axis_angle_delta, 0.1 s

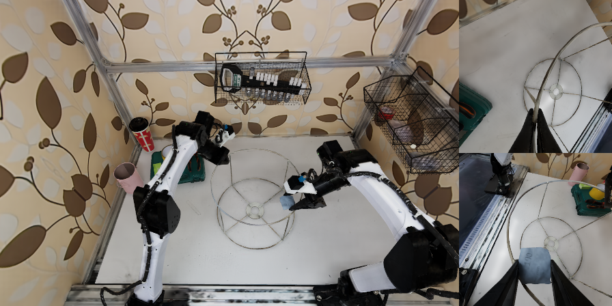R 238 -154 228, -2 75 -66, 99 10 9, 43. L 450 35 197, 14 -51 -85, -71 -65 27, 4. Camera -107 42 879, 66 -3 -75, -9 -100 -4

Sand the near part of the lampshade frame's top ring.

right position: -1.1 0.6 1.4; rotation: 0.31 0.89 0.33 4.4; gripper: 0.0
left position: 0.2 -0.1 0.0; rotation: -0.08 -0.17 0.98 1.1; gripper: 0.0
